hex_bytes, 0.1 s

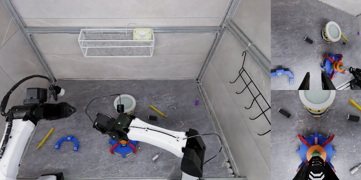R -63 701 346, -1 86 51, 100 -1 2, 30. L -309 637 413, 41 74 54, 89 -45 -7, 19. Camera 885, 0 76 65, 100 0 0

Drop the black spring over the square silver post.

7E27FE835800800800C76800800800800800800CD3
